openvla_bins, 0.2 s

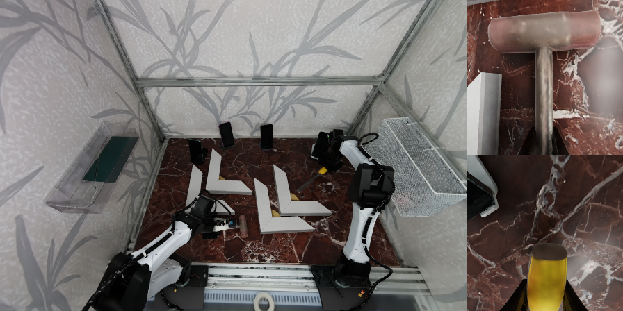R 472 72 990, 6 52 85, 64 63 -44, 29. L -55 314 835, 47 39 80, 5 89 -46, 15. Camera 892, -3 -62 -79

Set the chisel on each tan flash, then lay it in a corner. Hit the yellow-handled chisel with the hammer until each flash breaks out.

128 127 128 129 128 128 28 128 128 128 128 128 128 0
